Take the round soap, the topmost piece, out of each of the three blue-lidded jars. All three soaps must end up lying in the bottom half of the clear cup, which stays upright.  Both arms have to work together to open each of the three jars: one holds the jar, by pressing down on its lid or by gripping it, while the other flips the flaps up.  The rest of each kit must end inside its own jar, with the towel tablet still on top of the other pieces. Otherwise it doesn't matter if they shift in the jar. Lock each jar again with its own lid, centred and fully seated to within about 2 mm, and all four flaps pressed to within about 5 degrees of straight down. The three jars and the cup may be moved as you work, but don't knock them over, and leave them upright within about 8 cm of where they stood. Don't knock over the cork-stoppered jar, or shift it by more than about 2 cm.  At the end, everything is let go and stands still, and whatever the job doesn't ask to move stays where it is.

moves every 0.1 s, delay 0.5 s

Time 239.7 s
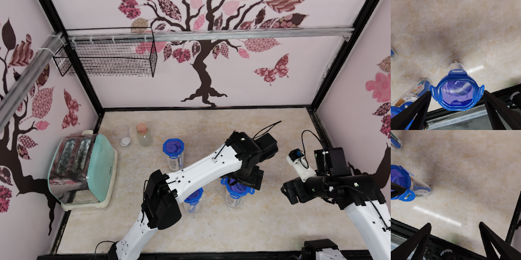C550 R574677338481587545593501538084 L532683346507598519593500464091

L501505500
L501505501
L501506501
L500508500
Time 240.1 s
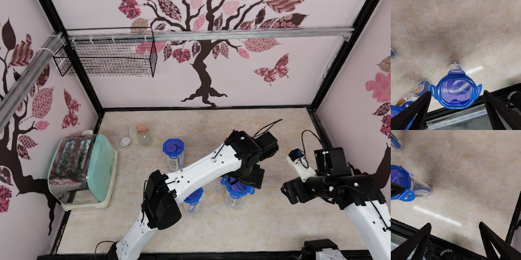C550 R574677338481587545593501538084 L532682346508598519593500464091

L500506500
L500503500
L499502500
hold
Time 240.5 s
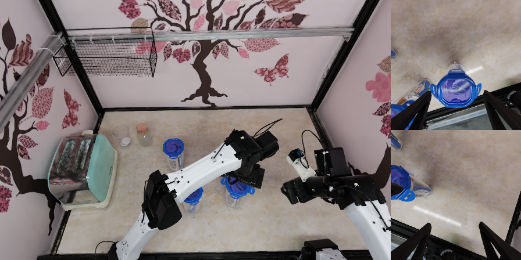C550 R574677338481587545593501538084 L532681346508598519593500464091

hold
hold
L501507501501499499500
L504513503501498497500
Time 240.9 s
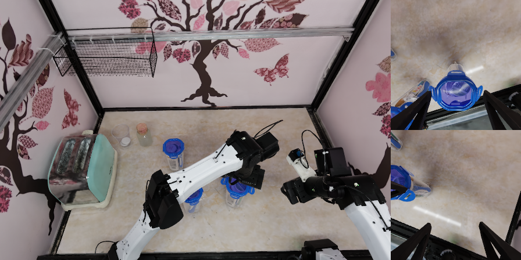C550 R574677338481587545593501538084 L533683346507598519593501464091

L503514502501498497500
L500512501501498498500
L499513499
L498514499499499501500
L499514499
L499514499498499502500
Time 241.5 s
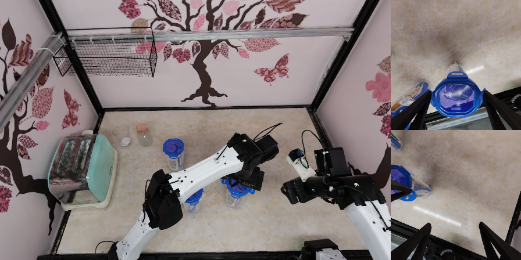C550 R574677338481587545593501538084 L532686346506598519593501464091

L499514499498499502500
L498514499498499502500
L498514499497499502500
L499514499497499502500
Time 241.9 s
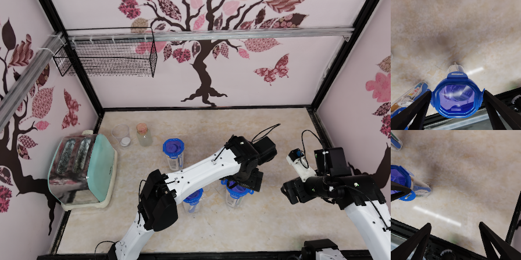C550 R574677338481587545593501538084 L532686346508598521594500465091

L499514498497499502500
L499514498497499502500
L499514498497499502500
L499514498497499502500
L499514498497499502500
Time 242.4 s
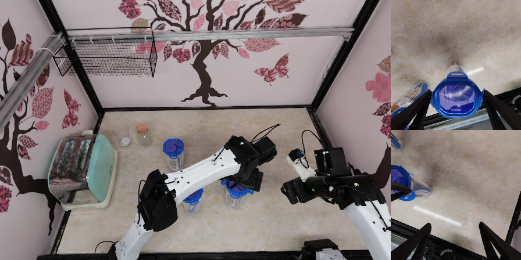C550 R574677338481587545593501538084 L532686346508597521594500465091

L499514498497499502500
L499514498497499502500
L499513498497499502500
L499513498497499502500
L499513498497500502500
L496513496497499504500
L494514494496499505500
L489510492495499507500
L485506491494499509500
L493494496496499505500
L501482500498500501500
L501483499
L500484498
L497489497
L499491498
L501491499
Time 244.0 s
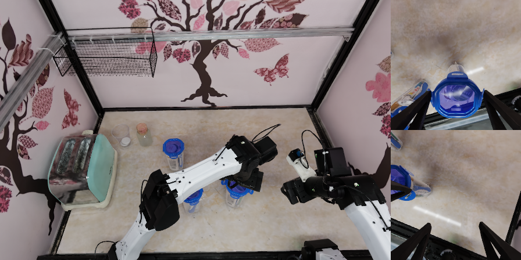C550 R574677338481587545593501538084 L532686346506598520594501466092

L502490499
L502491500
L501494499
L501496499
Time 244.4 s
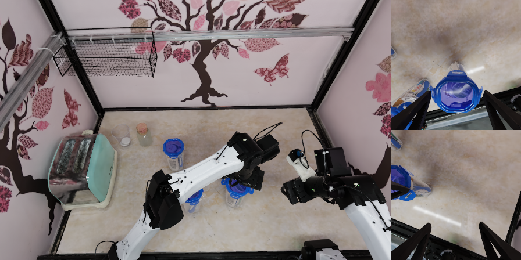C550 R574677338481587545593501538084 L532684346504598519594502466092

L500497499
L500497500
L500497500
L500497501
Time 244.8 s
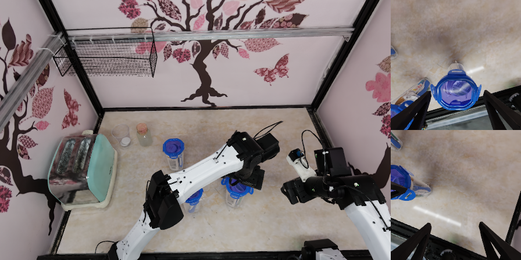C550 R574677338481587545593501538084 L532683346505598519594502466092

L500497501
L500497501
L500498501
hold
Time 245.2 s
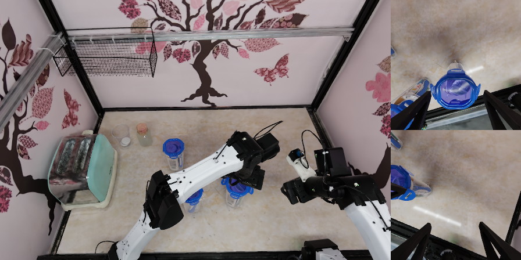C550 R574677338481587545593501538084 L532683345506598518594501465092

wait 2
L498499501504498498500
L497500502508497497500
L497500502508497498500
L502497505507497497500
L506497506506498497500
L503501503504498499500
L501501501503498500500
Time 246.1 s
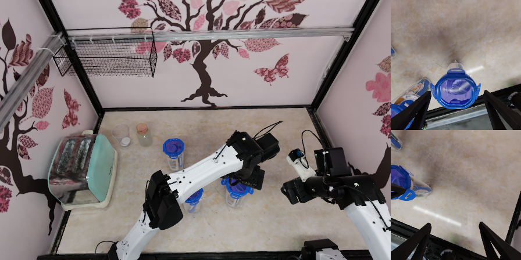C550 R574677338481587545593501538084 L531683345506598518594501465092

hold
hold
hold
hold
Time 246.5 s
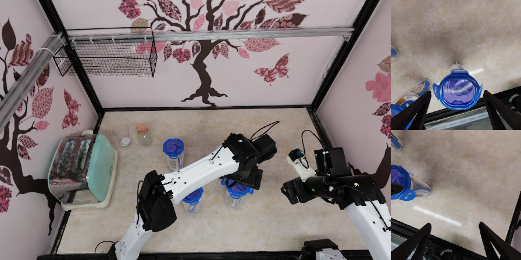C550 R574677338481587545593501538084 L531682346508597523594500467092

hold
L499500501500502500500
L498500501500503500500
L496499500500503500494
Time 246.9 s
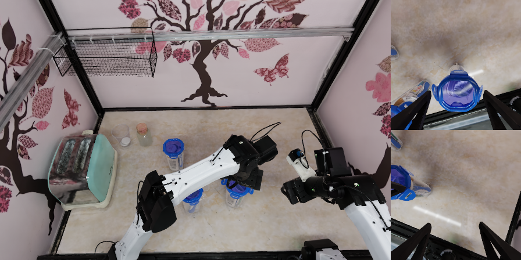C550 R574677338481587545593501538084 L531683346507597525595501468092

L495498500499503500494
L497498500
hold
hold
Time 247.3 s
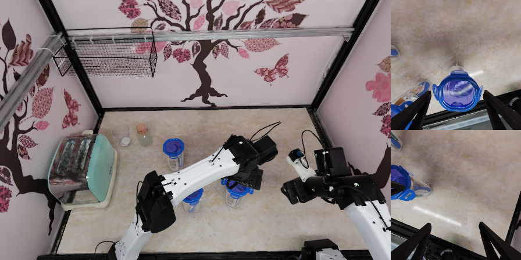C550 R574677338481587545593501538084 L531682346507596525595501468092

L499502501
hold
hold
hold
